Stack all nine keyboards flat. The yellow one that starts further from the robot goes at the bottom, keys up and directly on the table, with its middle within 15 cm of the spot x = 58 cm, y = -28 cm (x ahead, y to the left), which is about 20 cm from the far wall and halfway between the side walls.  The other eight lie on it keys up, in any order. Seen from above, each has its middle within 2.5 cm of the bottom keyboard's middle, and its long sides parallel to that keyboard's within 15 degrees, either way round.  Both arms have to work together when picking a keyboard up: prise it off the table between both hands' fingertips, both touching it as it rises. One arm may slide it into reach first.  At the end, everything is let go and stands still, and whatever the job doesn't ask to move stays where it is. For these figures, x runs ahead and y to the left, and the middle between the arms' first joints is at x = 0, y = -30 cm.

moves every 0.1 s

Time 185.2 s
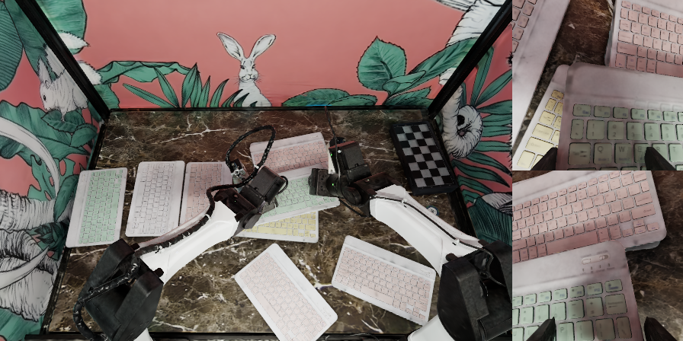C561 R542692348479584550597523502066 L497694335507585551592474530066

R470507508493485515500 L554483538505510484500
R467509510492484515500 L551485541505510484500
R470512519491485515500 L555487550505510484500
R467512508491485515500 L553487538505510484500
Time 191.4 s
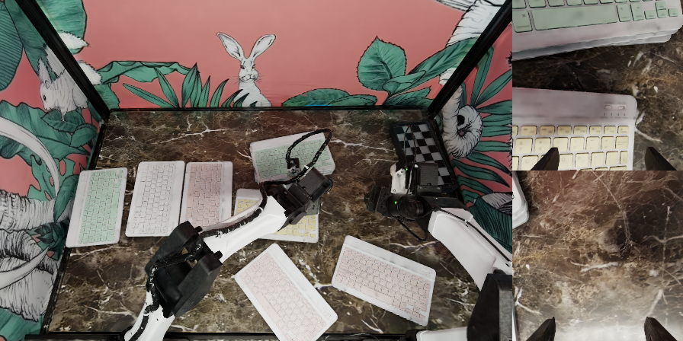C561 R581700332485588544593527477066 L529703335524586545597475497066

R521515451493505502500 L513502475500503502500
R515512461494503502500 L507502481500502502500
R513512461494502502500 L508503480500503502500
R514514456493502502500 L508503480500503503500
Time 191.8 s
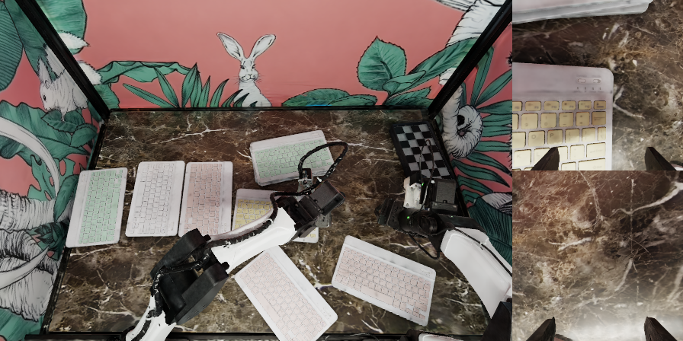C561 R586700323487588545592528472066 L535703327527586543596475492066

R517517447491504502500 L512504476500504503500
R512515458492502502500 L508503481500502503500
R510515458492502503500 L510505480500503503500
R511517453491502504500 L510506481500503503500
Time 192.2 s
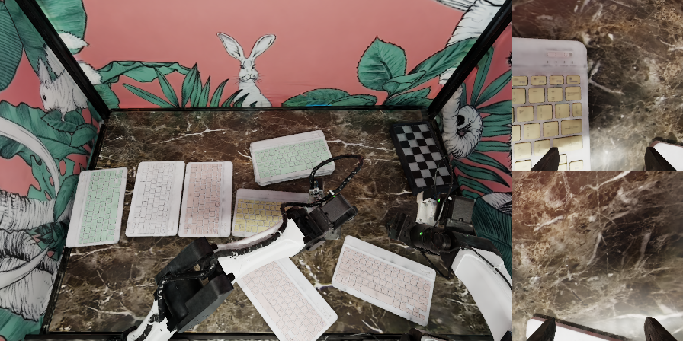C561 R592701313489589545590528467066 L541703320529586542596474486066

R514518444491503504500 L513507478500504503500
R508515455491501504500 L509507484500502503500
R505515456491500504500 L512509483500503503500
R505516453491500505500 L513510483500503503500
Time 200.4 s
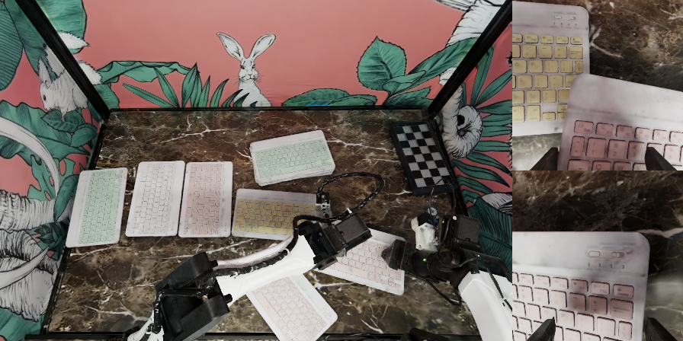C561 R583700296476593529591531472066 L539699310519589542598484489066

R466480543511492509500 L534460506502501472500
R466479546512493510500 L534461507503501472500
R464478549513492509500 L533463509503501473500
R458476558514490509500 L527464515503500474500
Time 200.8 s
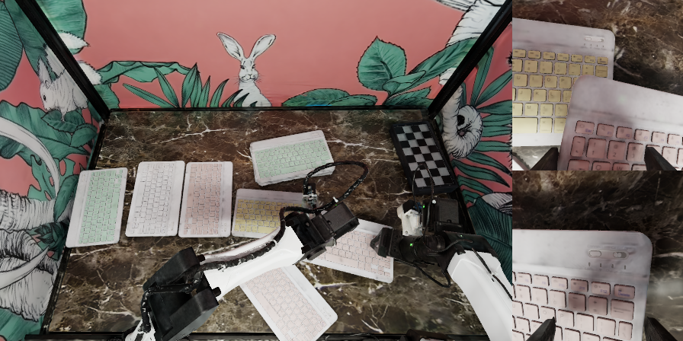C561 R577700303475593525592531477066 L532697315517588544598483496066

R464476551515491509500 L533464511503501474500
R463476553516491510500 L533465511504502474500
R460476554515491510500 L532467513504502474500
R453475561515489510500 L526468519504500475500
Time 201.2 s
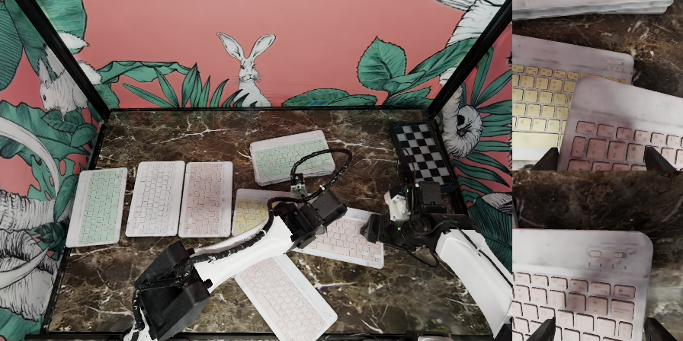C561 R572699312473593524593531482066 L526695322515587546598482503066

R459475554516491510500 L532468514504502475500
R467476541516493511500 L541469505504505475500
R465477542515493511500 L540470506505505476500
R457476552515491511500 L534471514505504476500
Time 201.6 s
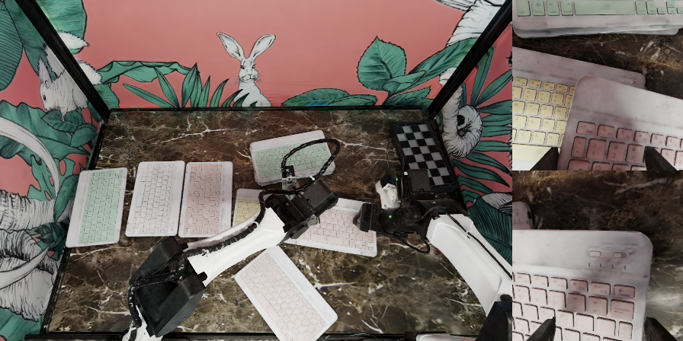C561 R568698318473593524594531486066 L522694326513587548598481507066

R449475562515489511500 L527470523505502476500
R454475552515490511500 L532471517505504476500
R462476539515492511500 L541471507505507477500
R461477539514492511500 L541472509506507477500
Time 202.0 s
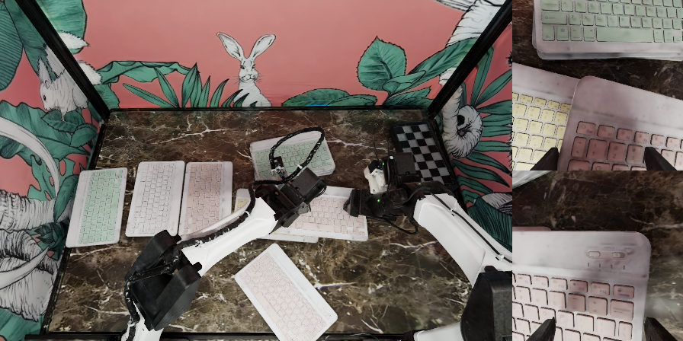C561 R564697327472593524594531490066 L517694333511586549597480513066

R454477549514490511500 L536472517506506478500
R446476560514488512500 L530472527506505478500
R451477549514489512500 L535473521506506478500
R459478532512491512500 L544473513506508478500
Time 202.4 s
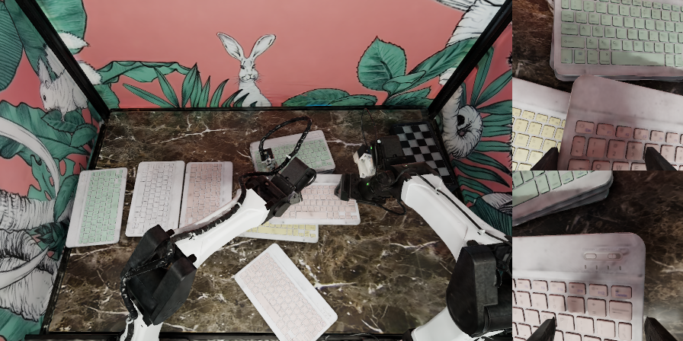C561 R559696338471592526595532495066 L512693339509586551596480518066

R459480532511491511500 L544477515506509478500
R452481542511490511500 L540479524506508479500
R445481554512488512500 L535480535506506479500
R449482541511489512500 L538482528506507479500
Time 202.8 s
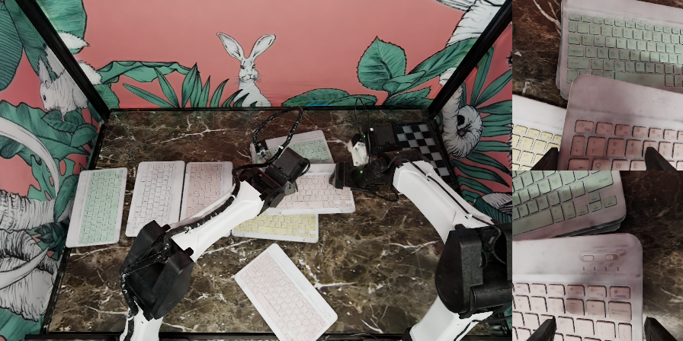C561 R555695348470591528595532498066 L508691346508584553595478520066

R449484538510489511500 L540488527505508480500
R448485538508489511500 L540492528504509481500
R444485546509488511500 L538493536505509482500
R441488549509488511500 L537497538504509482500
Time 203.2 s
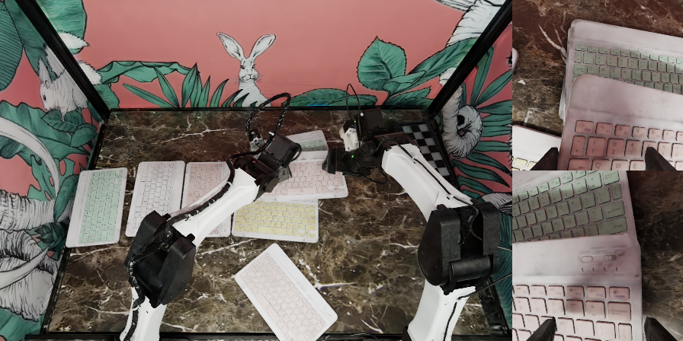C561 R552696360469591529595532500066 L505692356507583555594477524066

R441490545509487511500 L538500537504510483500
R443490539508488511500 L541501532504511483500
R447495537507489510500 L540507530503511484500
R449498535507490509500 L538510528502511485500
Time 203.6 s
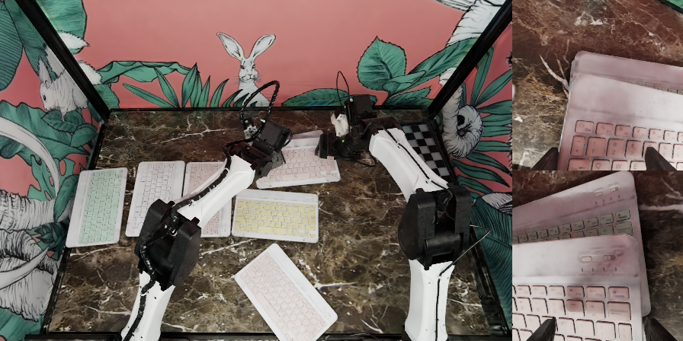C561 R548698373469590530595532502066 L502695368505582557594476526066

R451498531507490509500 L538510525502511486500
R454501524506491508500 L537512520502511487500
R457502518506491507500 L536512513502511488500
R459502516506492507500 L536511511502511488500
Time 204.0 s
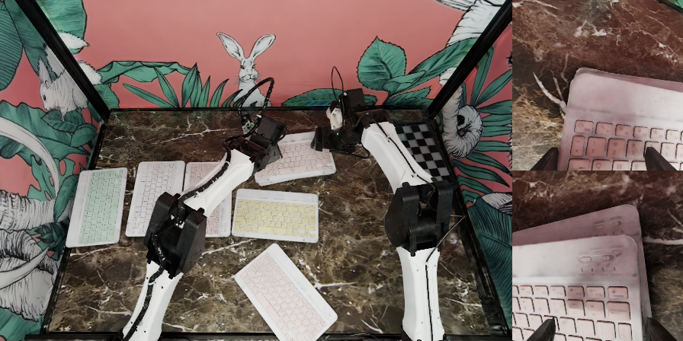C561 R547702380469590530595532503066 L500701374505583556594477527066

R461501515507492507500 L535508511502510488500
R462499513507492507500 L535503511503509488500
R463498511507492507500 L535501509504509488500
R464498510507493506500 L535500506504509488500
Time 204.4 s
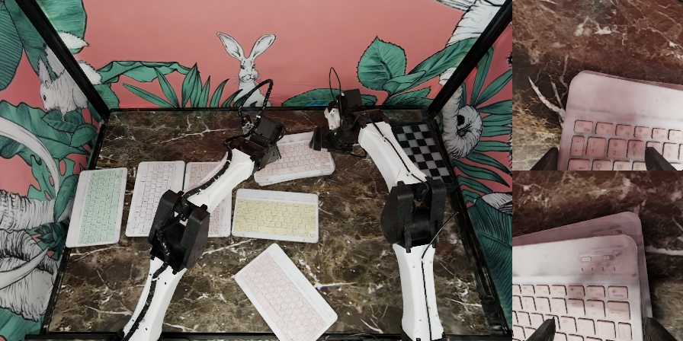C561 R546704382469590530595532503066 L500705376504584555594478526066

R464499510507493506500 L535502506504509488500
R465501510507493506500 L535504506504508488500
R465502511507493506500 L534506507504508488500
R465500511508493506500 L534504507504508488500
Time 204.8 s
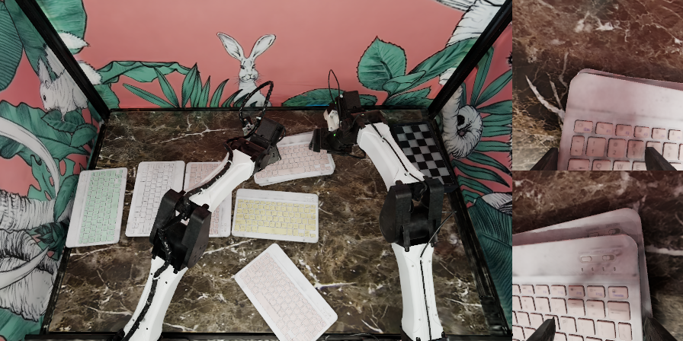C561 R546707382469591529595532502066 L500707376504584554594479526066

R465497511509493506500 L534501507504508487500
R465494511509493507500 L534498507505508487500
R465495511508493507500 L534496506505508487500
R465495509508493506500 L534497505504508488500
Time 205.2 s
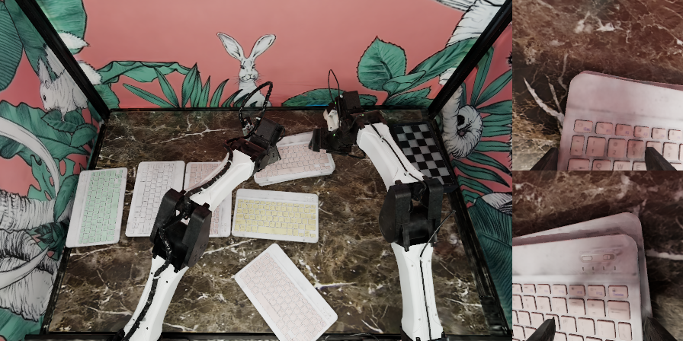C561 R546707383469590530595532503066 L500707376504584554594478526066

R465495508507493506500 L534497504504508488500
R465495508507493506500 L534497504504508488500
R465495508507493506500 L534497504504508488500
R465495508507493506500 L534497504504508488500
R480495513508496502500 L519499505503505492500
R495494517509500498500 L504502506502502497500
R507495519509500497500 L492501505501501498500
R518496521509501496500 L481500504501500499500
R525494522509501496500 L474494502
R530491522509501496500 L470485500
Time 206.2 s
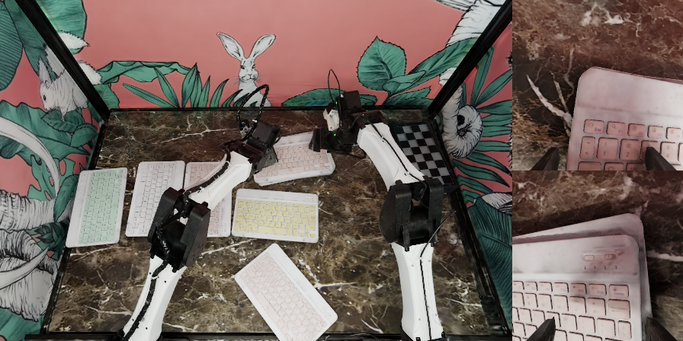C561 R547706383468590530595532505066 L497710375506585553594478526066

R529480522508502496500 L474467502
R525473520507502495500 L480459503
R518478513507502495500 L486467501501500501500
R513492502505502495500 L488477498499499502500
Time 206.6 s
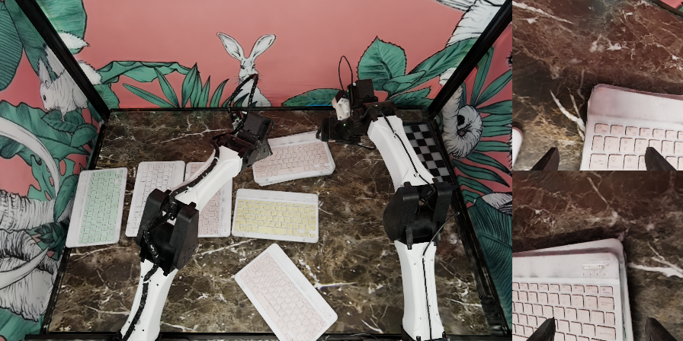C561 R551699385467589533594533505066 L494700377507583556593475526066

R512505488502502495500 L484487496498497504522
R511494487506502495500 L480493494498495505522
R510477490513502496500 L474494495498492507512
R509468492517502496500 L471493496499490508500
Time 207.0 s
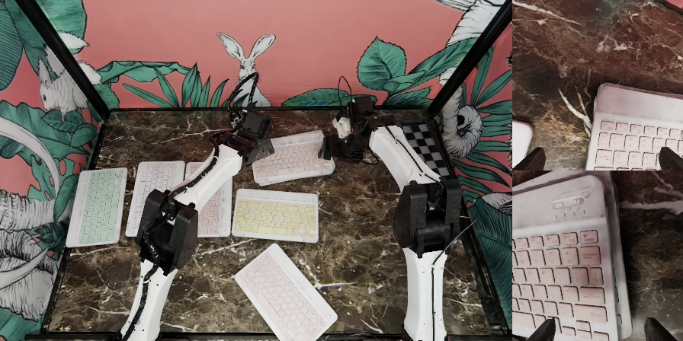C561 R553705372468592523595532502066 L492700376503584554594479528087

R509468489517502496500 L464494495499486511500
R508473487516502496500 L459495495499483512500
R507479496514502496500 L463495497499485511500
R506482503513503496500 L458500496499482512500
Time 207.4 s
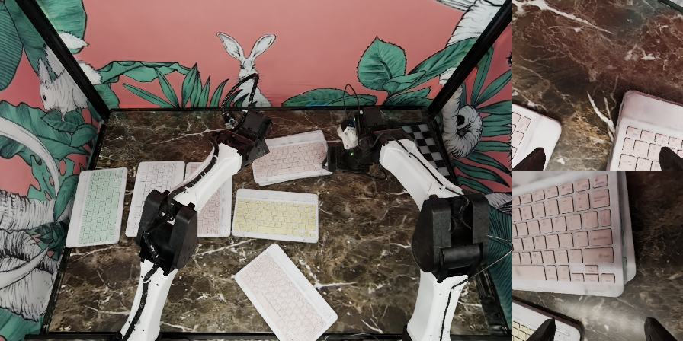C561 R553700361468591526595532504066 L486699375490584554591486538087

R506482508513503496500 L452505494498480515500
R507483516512503495500 L445513492496477517500
R508481527511503495500 L441520490495475519500
R508480545511503495500 L442526489494476519500
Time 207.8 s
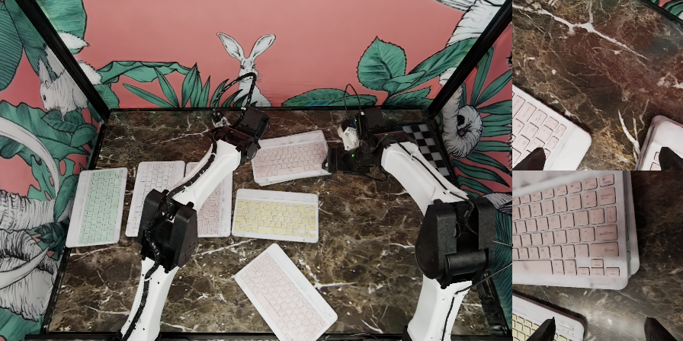C561 R552696362467590529594533505066 L476698375472581551584495555087

R508482557511504495500 L445529486493477519500
R510494550507504495500 L453524487493481516500
R512506540503504494500 L460518488494485514500
R513507533501503494500 L465514489495488512500
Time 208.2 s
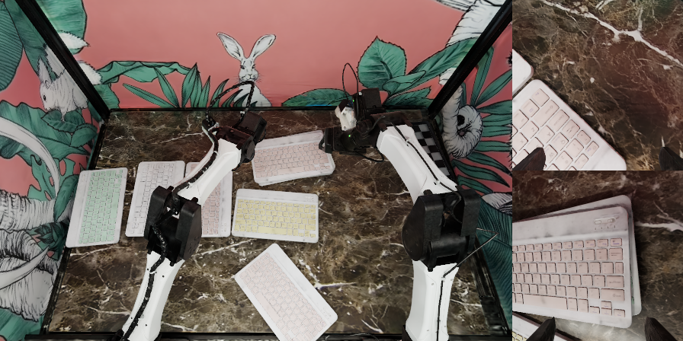C561 R550692375467588534594533507066 L467703374456579544574504567087

R513504534503503494500 L468514489495490511500
R514502530504503494500 L471515490495491510500
R515503526504503494500 L473515491494492510500
R516504524503504494500 L475515492494493509500
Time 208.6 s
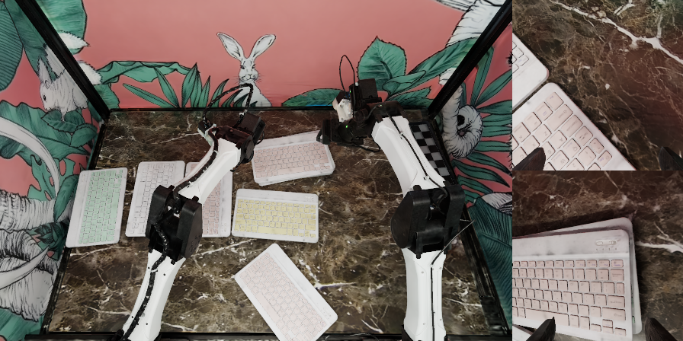C561 R550691381467588533594533507066 L464704373451577541570507571087

R516505523504504495500 L477514492494494508500
R516506522504504495500 L477514491494494508500
R516506520504503495500 L477513491495495508500
R516504522504503495500 L478514491495495508500
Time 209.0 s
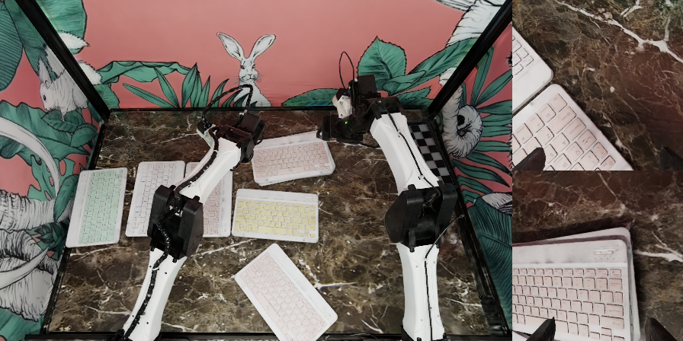C561 R550691384467588533594533507066 L463704373449576539568508573087

R515505522504503495500 L478515491494495508500
R515505518504503494500 L478515491494496508500
R516507513503503494500 L479515491494496507500
R516508511503503494500 L480513492494497507500
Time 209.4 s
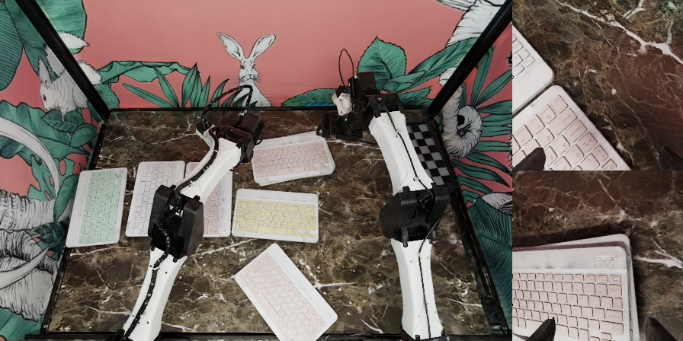C561 R550691385467589532594533506066 L462704373448576539567508574087

R515506514505503494500 L480513491494497507500
R515505516506503495500 L481513491494497507500
R515505516506503495500 L481513491494497507500
R514505515505503495500 L483513492494497506500
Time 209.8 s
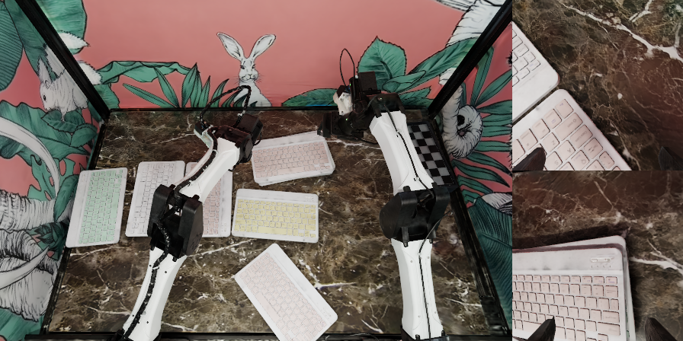C561 R551691386468589534595532506066 L460705373445575537565511575087

R511505512504503496500 L488512493495498505500
R506504508502502497500 L495507495497499503500
R502500504 L500501497
R499498502 L502498499
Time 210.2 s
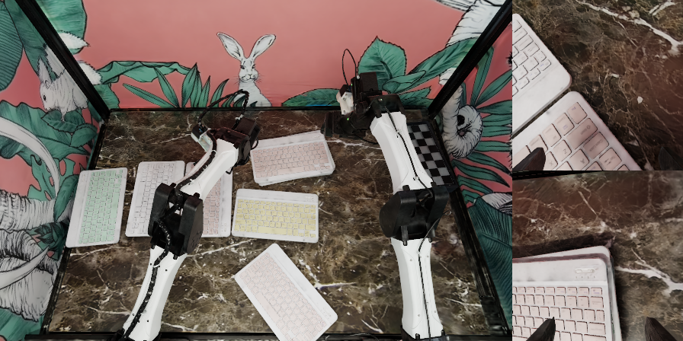C561 R554693389472589536596528505066 L457708371441574533563517575087

R499497500 L502498500
R498497499 L503498501
R498498499 L503497501
R498500498 L503497501
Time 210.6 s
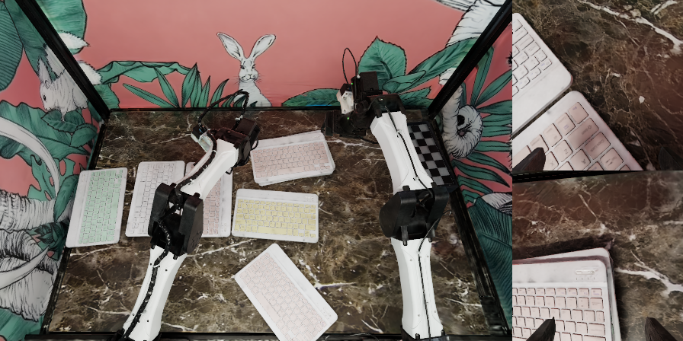C561 R554693389472589537596528505066 L457709371441574533563517575087

R498499498 L502497501
R498500498 L501497501
R498500498 L501497502
L501497502
R500502498 L501497501
R500502499 L501497501
R500502499 L501497501
L501497501
L501497501
L501497501
L501501501
L501506501501501499500
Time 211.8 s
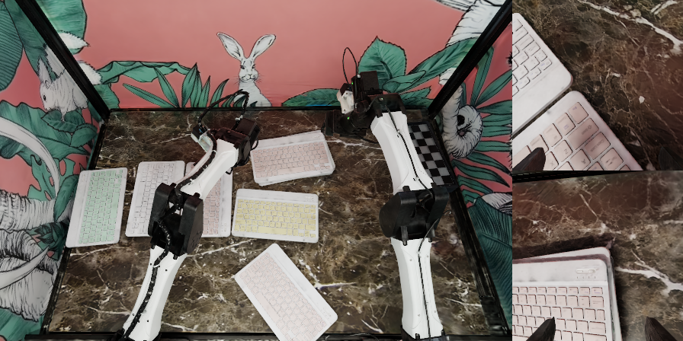C561 R554692389472589537596528505066 L457709371441574533563517575087

L501509501
L500512500
L501509501
L501509501
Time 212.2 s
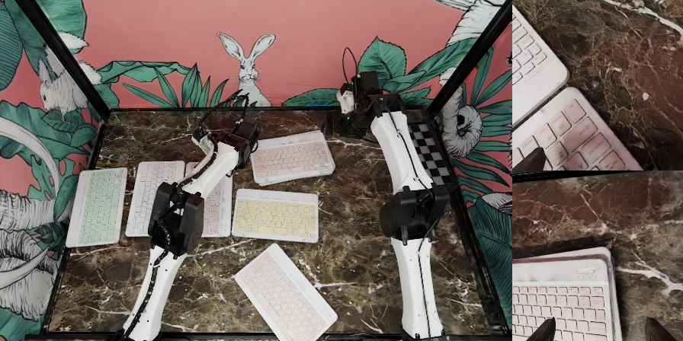C561 R554692389472589537596528505066 L456712371441574533563517576087

L502510498498501499500
L502510497497502499500
L502513495495502499500
L501516493493502499500
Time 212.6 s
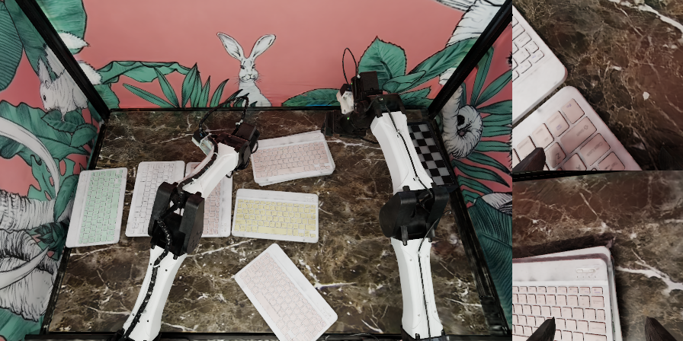C561 R554693389472589537596528505066 L457713371441574533563516576087

L502519490492502498500
L502523489491502498500
L504522486491500497500
L504522483490498497500
L506521477490494496500
L507520472489492496500
L507518468490490497500
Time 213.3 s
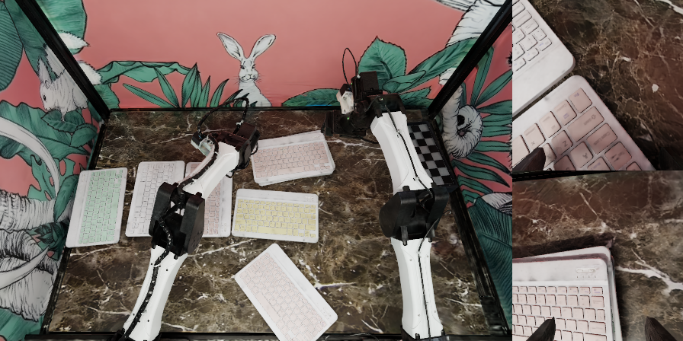C561 R554693389472589537596528505066 L457713368442577528559515579087

L507516466491489497500
L506514464491488498500
L506512462491488499500
L505512460490490499500
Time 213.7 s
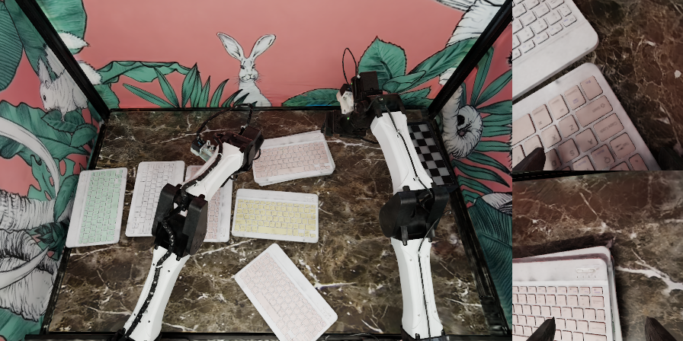C561 R554693389472589537596528505066 L459713362441578522550513585087

L504512460490493500500
L503511458490494500500
L503510457489495500500
L504509458489495500500
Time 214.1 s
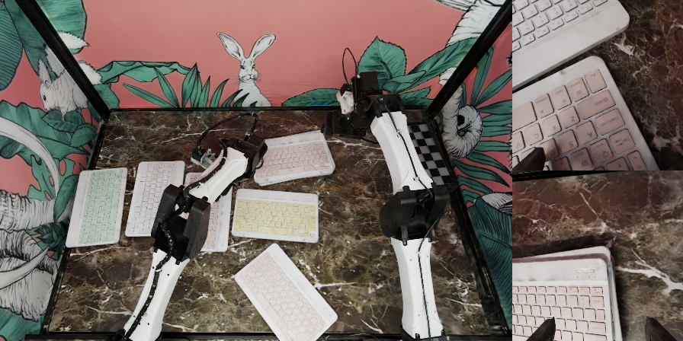C561 R554693389472589537596528505066 L460713355440578519545513588087

L503509459490495500500
L503509458490495500500
L502509457490495500500
L503509459490495499500
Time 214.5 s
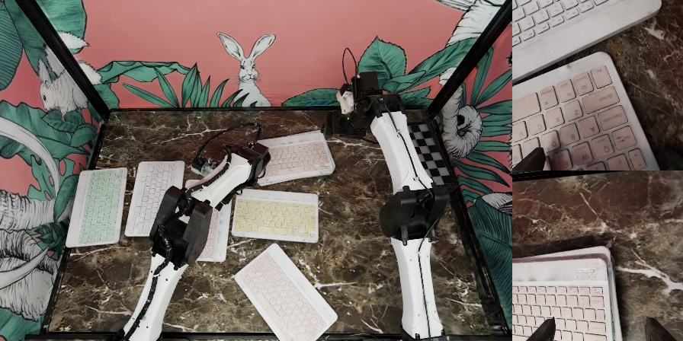C561 R554693389472589537596528505066 L461713348439578516540514591087

L502508459490495499500
L502508459490495499500
L502508459490495500500
L502508459491495500500
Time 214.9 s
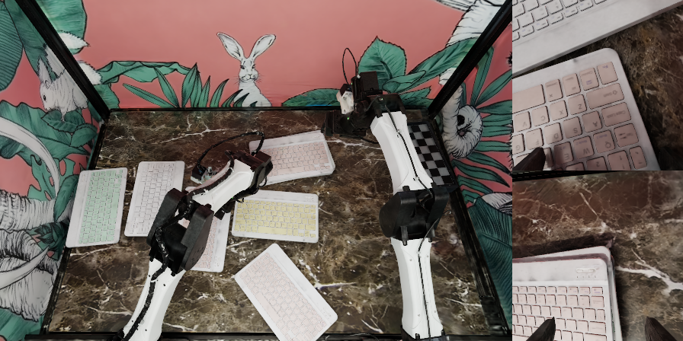C561 R554693389472589537596528505066 L462713341438578513536514592087

L501508458491495500500
L500507457490496500500
L499507459491497499500
L499507460491499499500
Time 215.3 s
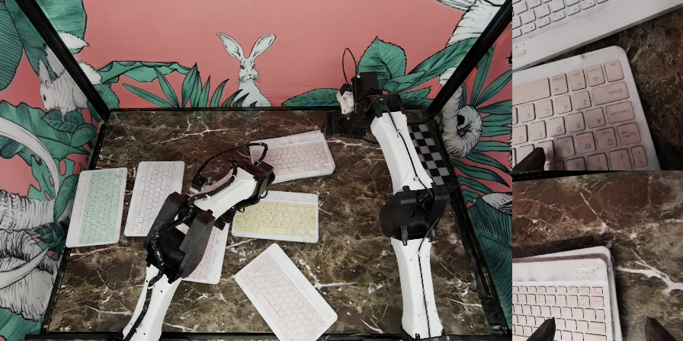C561 R554693389472589537596528505066 L462713333438577511534514593087

L498507462491500499500
L499508470492500499500
L500503481494500499500
L501500488495500499500
